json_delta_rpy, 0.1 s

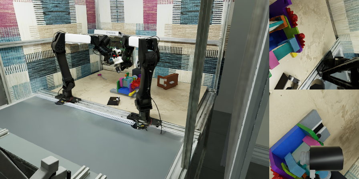R 213 -28 220, 25 47 -85, 51 68 53, 5. L 260 47 251, 4 -84 -54, -33 -52 79, 48. Camera -864 -705 576, 82 44 -37, 47 -88 0

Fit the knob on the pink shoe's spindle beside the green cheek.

{"right": {"grip": 0.00}, "left": {"position": {"x": -3.5, "y": 1.6, "z": -3.0}, "rotation": {"roll": -0.7, "pitch": -0.3, "yaw": -1.4}}}
